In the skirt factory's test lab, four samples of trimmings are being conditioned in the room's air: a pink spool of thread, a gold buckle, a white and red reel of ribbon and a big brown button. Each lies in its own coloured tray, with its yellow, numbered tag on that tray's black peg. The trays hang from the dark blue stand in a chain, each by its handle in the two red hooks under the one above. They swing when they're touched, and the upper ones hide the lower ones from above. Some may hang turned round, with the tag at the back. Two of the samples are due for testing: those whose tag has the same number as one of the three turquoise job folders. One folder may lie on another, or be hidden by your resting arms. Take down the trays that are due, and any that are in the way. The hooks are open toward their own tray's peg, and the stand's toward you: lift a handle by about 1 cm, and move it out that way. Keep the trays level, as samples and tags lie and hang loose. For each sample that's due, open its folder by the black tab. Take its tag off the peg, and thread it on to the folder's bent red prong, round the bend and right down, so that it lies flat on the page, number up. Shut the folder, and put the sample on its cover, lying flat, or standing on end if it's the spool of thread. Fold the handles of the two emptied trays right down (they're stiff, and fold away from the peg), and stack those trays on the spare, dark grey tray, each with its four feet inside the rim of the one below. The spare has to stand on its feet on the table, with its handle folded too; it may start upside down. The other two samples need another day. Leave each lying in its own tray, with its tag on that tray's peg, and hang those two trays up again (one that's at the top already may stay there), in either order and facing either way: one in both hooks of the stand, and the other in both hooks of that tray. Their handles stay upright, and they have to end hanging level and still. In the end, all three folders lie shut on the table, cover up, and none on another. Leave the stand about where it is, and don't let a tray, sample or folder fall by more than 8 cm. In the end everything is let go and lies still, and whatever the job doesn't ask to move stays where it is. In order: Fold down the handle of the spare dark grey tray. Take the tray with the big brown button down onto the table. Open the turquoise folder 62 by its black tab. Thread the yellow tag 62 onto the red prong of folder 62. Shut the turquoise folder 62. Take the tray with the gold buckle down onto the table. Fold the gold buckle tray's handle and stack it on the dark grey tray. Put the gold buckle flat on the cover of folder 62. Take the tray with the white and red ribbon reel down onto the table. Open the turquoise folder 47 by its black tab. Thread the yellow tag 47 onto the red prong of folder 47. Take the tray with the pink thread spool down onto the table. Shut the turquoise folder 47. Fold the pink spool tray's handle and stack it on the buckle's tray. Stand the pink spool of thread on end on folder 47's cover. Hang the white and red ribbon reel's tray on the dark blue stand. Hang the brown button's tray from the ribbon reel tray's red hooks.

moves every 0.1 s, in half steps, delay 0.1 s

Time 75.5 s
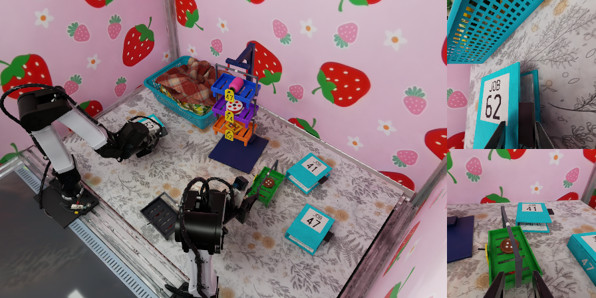C549 R519726408571517568569502428029 L425745480527553580541569440029

L496428514485502484500
L493414522481502482500
L485414529478502482500
L480426529473504484500
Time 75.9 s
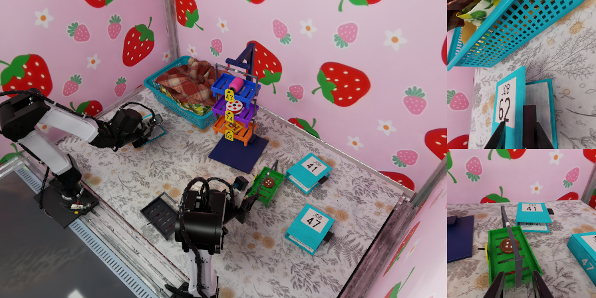C549 R519726408571517568569502428029 L424734483532554578548561437029

L473442530470506487500
L470448532468508488500
L467456535470510487500
L467460538470512484500
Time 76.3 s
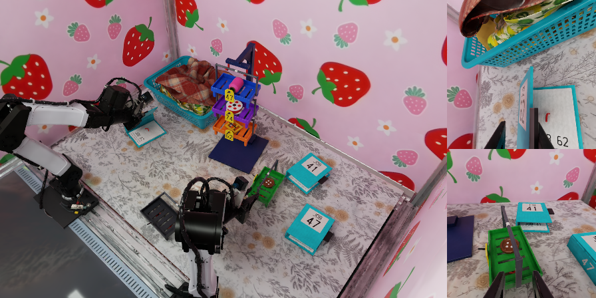C549 R519726408571517569569502428029 L418724492535561571555548432029

L468468542471514483500
L470474545473514481500
L473486548473516481500
L476490545476516482500
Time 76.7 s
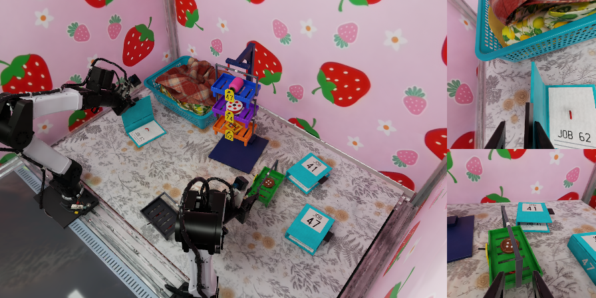C549 R519726408571517569569502428029 L409720502539567563560534427029

L491490526484516485500
L496482520487514485500
L497474518488514484500
L496470522490510485500
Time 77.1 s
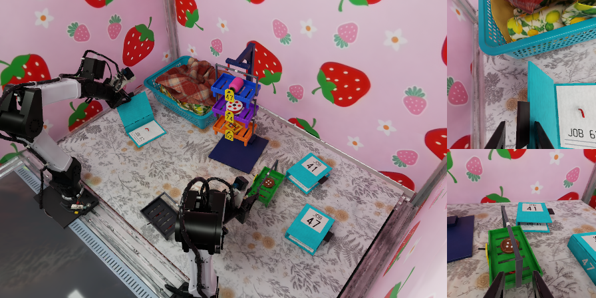C549 R519726408571517569569502428029 L404720509546571554560521423029

L505448509494510490500
L516426491498510494500
L519432488500508494500
L516452485499506496500
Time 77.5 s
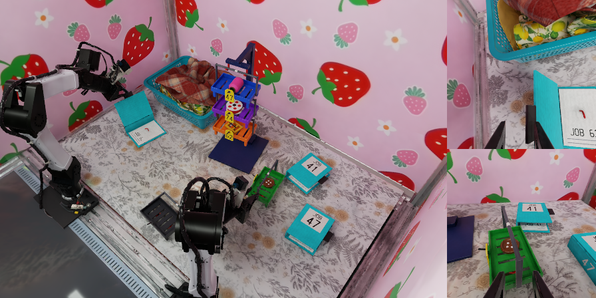C549 R519726408571517569569502428029 L403715512548570552560517422029

L511474482499506496500
L511476485499506496500
L512472489502506496500
L513470491503506495500
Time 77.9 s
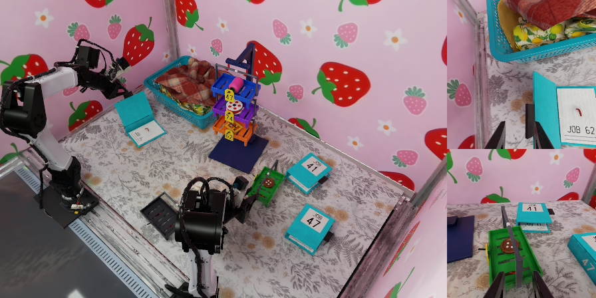C549 R519726408571517569569502428029 L402714511548572551560516421029

L510472494504504496500
L509478498504504496500
L507488499
L504498499
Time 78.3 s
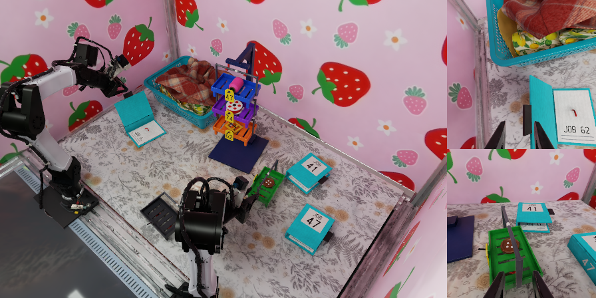C549 R519726408571517569569502428029 L404710510550569551559516421029

hold
hold
hold
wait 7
R500478479 L518504487511502506532
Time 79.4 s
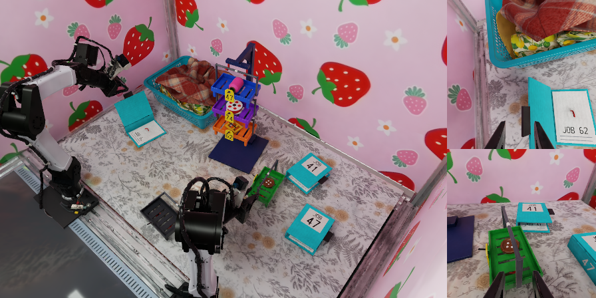C549 R519726408571517569569502428029 L404710510551569551558516420029

R500456457 L539504471521504511532
R497450449 L540504467525504513516
R498452438 L536498471530500513500
R500474433484500500500 L532494479533494513500
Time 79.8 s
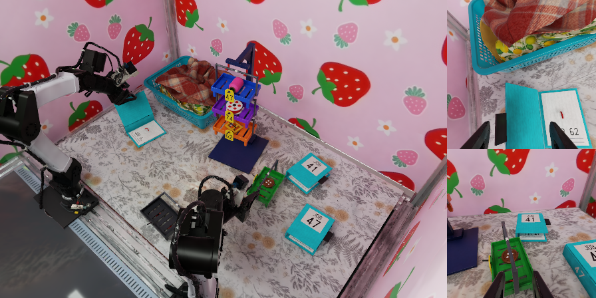C549 R518715404571511570570507429029 L411711503552568552551524418060

R500480425480500502500 L538498477535494515500
R501500443477500501500 L525496489526492509500
R501510443473498503500 L523494493526488509500
R499514442470498502500 L529492488529488509500
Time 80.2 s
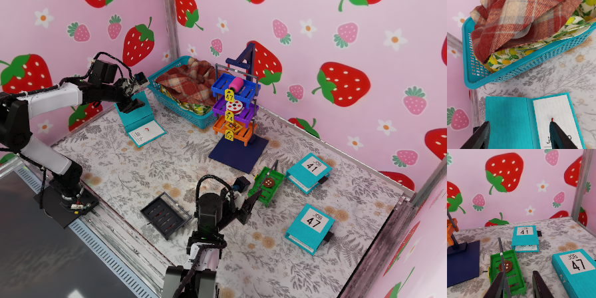C549 R519703394571509570569509428029 L419712497549564559545539420060

R498496432474498501500 L544494472532490509500
R497492449482498500500 L529494482527490506500
R500492452479498503500 L525490489527486503500
R500488452476498503500 L529488488528484505500
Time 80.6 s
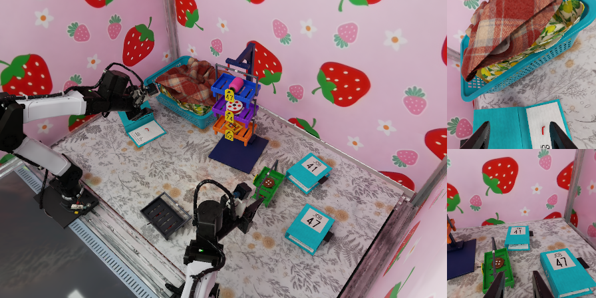C549 R519698385571509570569508428029 L428713490549560563538550422060

R498470438481498503500 L544492472532488506500
R496476450486498502500 L529494482524488503500
R495502473484498503500 L525502489524484506500
R496534493479498503500 L531502486524482506500
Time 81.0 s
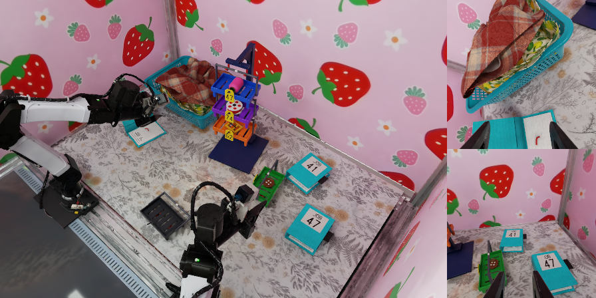C549 R519690377571511569569506428029 L436712483549553569534562429060

R496528496484498503500 L547504472528486507500
R499516496490498501500 L531500483521486503500
R499510499494498500500 L526492490524484500500
R499504499 L532486485527484500500
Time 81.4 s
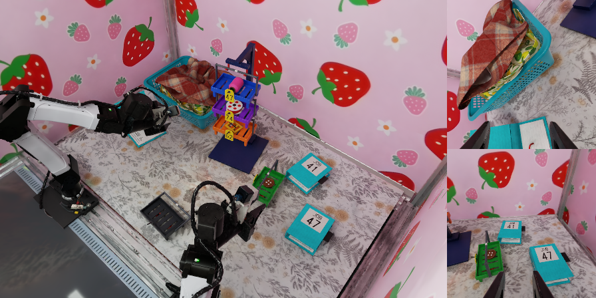C549 R519693377570516569570503429029 L445714476547549573528570434060

L550490472530488503500
L538488482523488501500
L538478488526486499500
L541472483528488499500
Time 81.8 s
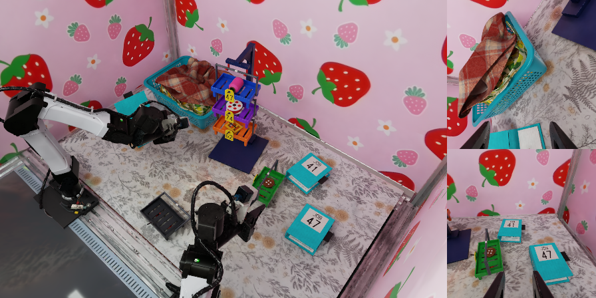C549 R519693377570516569570502429029 L453716469546544577523577441060

L554478471532490503500
L562484461532492506500
L559484464535490506500
L556482467535490506500
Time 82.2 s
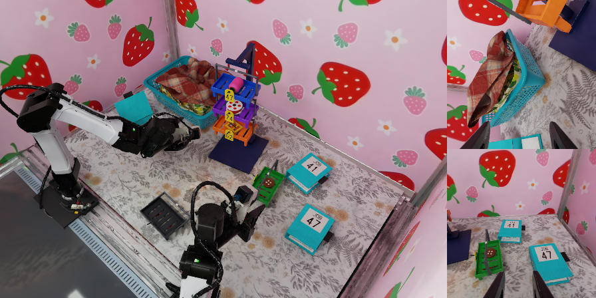C549 R518693377570516570570502429029 L463716462547537580518585450060

L555482465537490505500
L556484464535490506500
L558484462535492506500
L556484461536492508500
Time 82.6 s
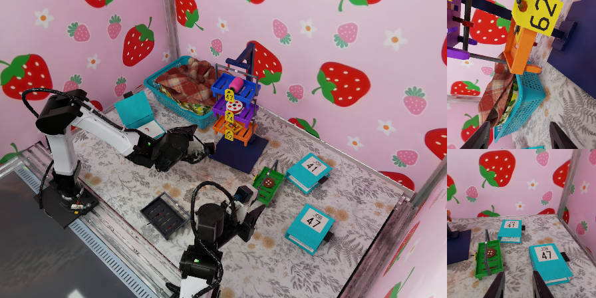C549 R519693377570516569570502429029 L476716453549526583510593465060

L556486461539492508500
L547486466536492508500
L543488470535492509500
L537484475532492506500
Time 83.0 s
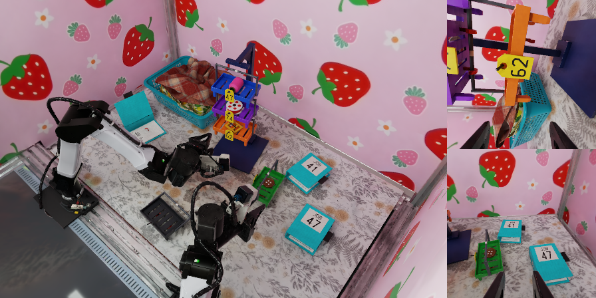C549 R519693377570516569570502429029 L485717446550516585503598479060

L532482479529492506500
L522488483522492504500
L514490501515492502500
L510492515510492499500
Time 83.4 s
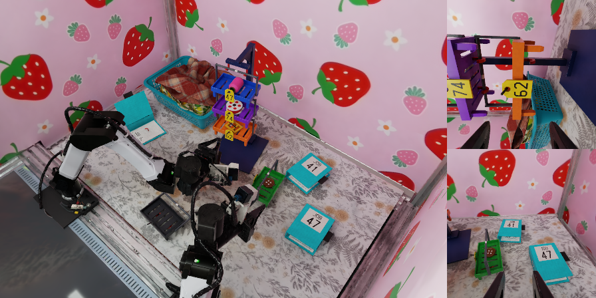C549 R519693377570516569570502429029 L491715441551507586498600493060

L508496525507492499500
L509502522504494499500
L510508526503494500500
L508510530503492500500
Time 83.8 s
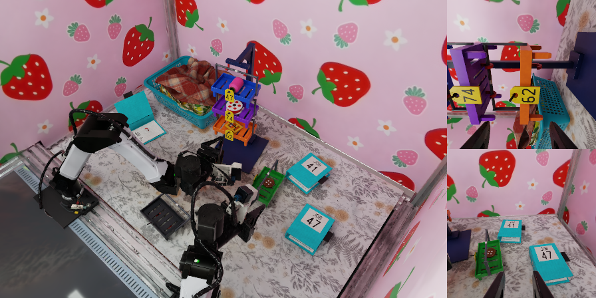C549 R519693377570516569570502429029 L493713442551503586498600497060

L511512530503494500500
L508512525
L506512519
L502510514
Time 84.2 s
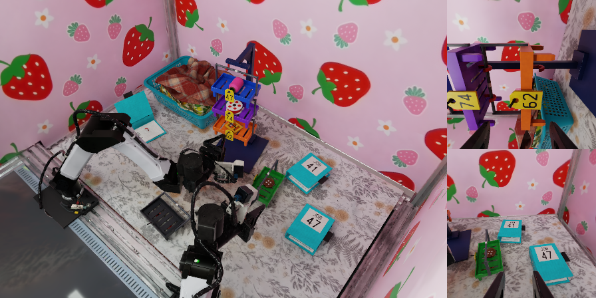C549 R519693377570516569570502429029 L495713444550503587497600499060

L501512513
L501512513
L501514513
L499512511
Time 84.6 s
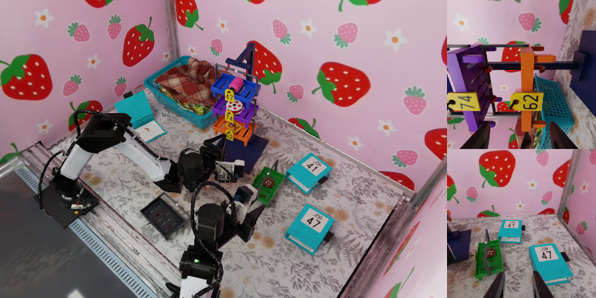C549 R519693377570516569570502429029 L495713444550502587497600499060

L498506510
L497500505
hold
hold
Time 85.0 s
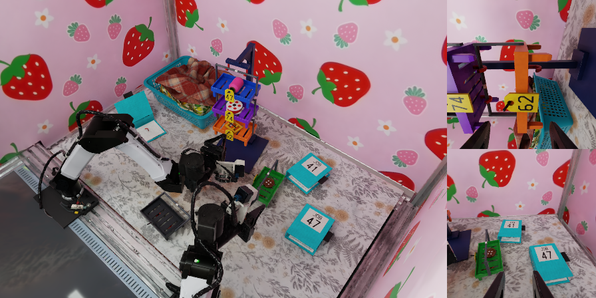C549 R519693377570516569570502429029 L495715445549502587497600499060

hold
hold
L506500513
L513500523
L517500531
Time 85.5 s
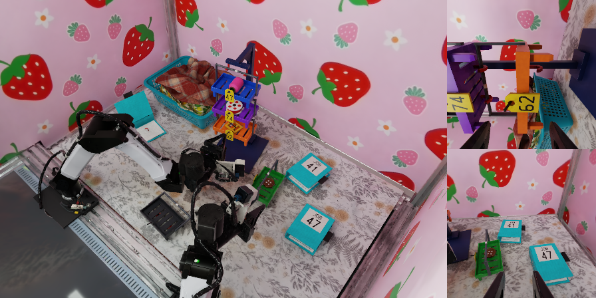C549 R519693377570516569570502429029 L495714446548502587498600498060

L514504522
L515508514501504504500
L515510508501506504500
L516510509501506504500
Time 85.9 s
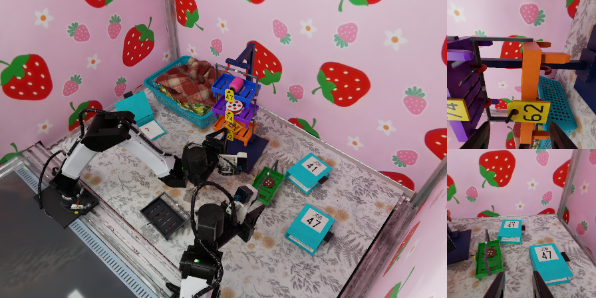C549 R519693377570516569570502429029 L496713451547501589501600498060

L518508514501506504500
L518506514501506504500
L516506512500506506500
L514508507501506507500
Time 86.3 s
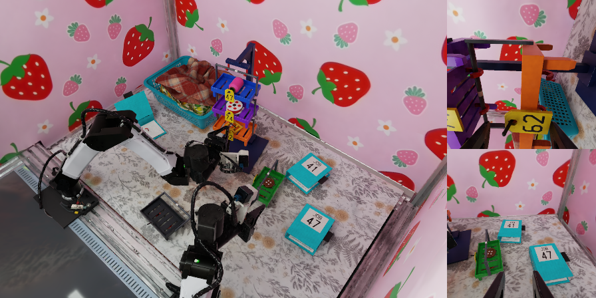C549 R519693377570516569570502429029 L498713454547501588501600498060

L511510501501506507500
L509510498501504507500
L507510496501504507500
L507510496501504507500
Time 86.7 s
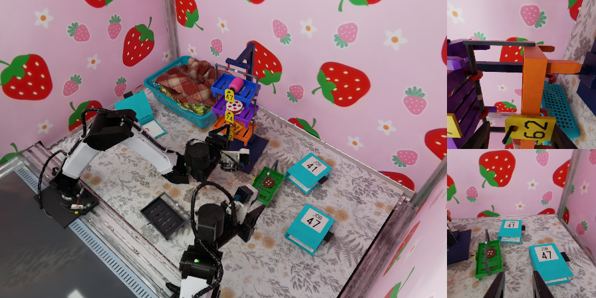C549 R519693377570516569570502429029 L499713454548501588501600498060

L507512496501504507500
L507510496500504506500
L506508498
hold
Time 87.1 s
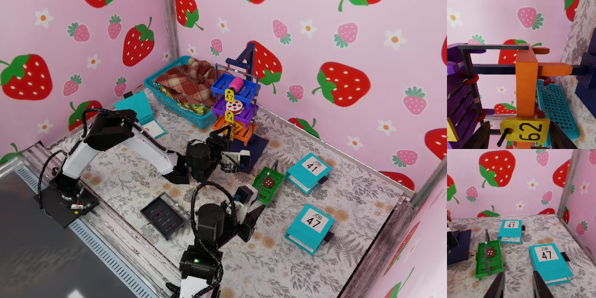C549 R519693377570516569570502429029 L499714454549502587498600498060

hold
hold
hold
hold
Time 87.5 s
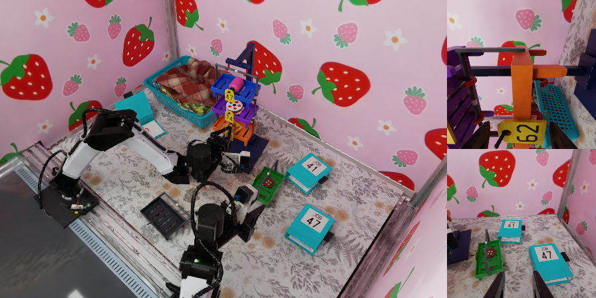C549 R519693377570516569570502429029 L500715454549503587498600498060

L499498501501498499495
L499498501501498499495
L499498501501498499492
L497496500501500499492
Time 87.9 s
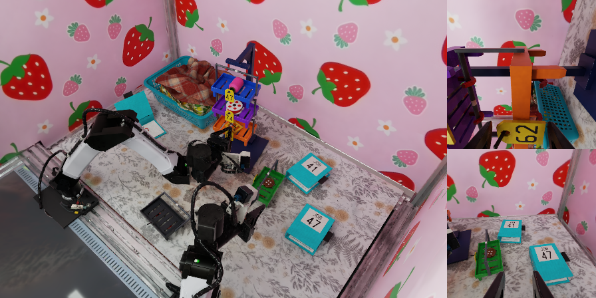C549 R519693377570516569570502429029 L500715454549503587498600498055

L497494500501500499492
L497496500501500499492
L497498500500500500492
L497500500500500500492
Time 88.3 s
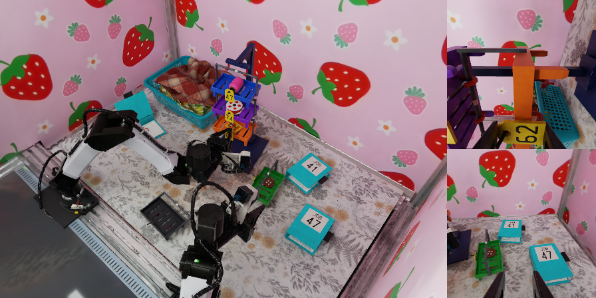C549 R519693377570516569570502429029 L500715454549502587499600498044

L497500500500500503492
L497500500500500503495
L491496490500500503495
L486492478500500503506
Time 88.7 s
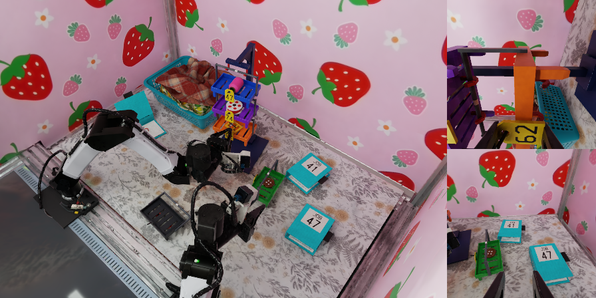C549 R519693377570516569570502429029 L500715454549502587499600498042

L479488468
L475478463
L463472452496498496500
L455472449492496494500
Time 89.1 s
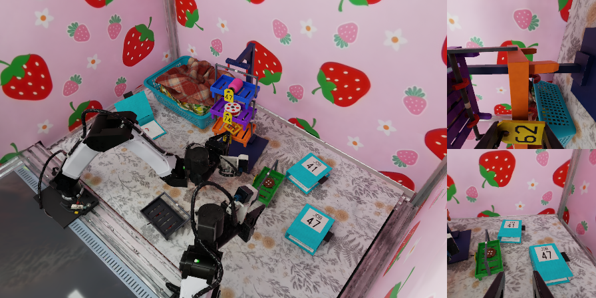C549 R519693377570516569570502429029 L497715450550503587496600499042

L433488463480494486500
L415504479467490481500
L401518500460486479500
L397528511456484480500
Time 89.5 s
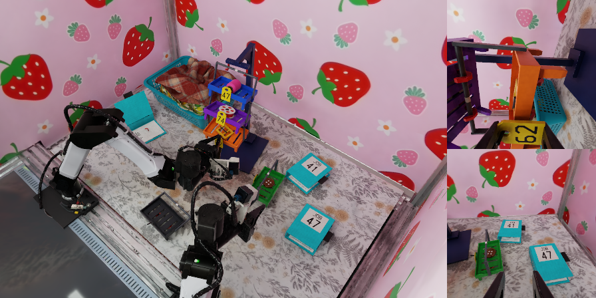C549 R519693377570516569570502429029 L488713445550509586506599486042

L414536509465488488500
L411548512468488491500
L408552514466490492500
L416540513468492488500
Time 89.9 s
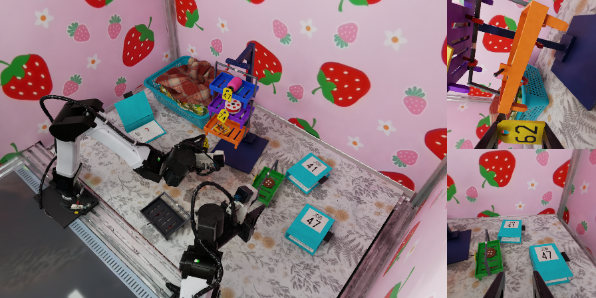C549 R519693377570516569570502429029 L477717446546519586513595472042

L418526516466492482500
L418524522464492481500
L419528526467492484500
L418532528465492485500
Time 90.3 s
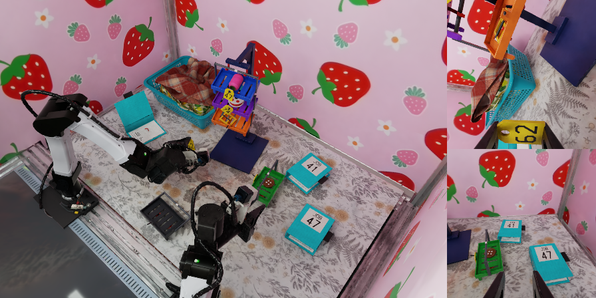C549 R519693377570516569570502429029 L465721448546529584521588458042

L418534528464492484500
L422534526465492485500
L422534529465492485500
L425534529464494484500
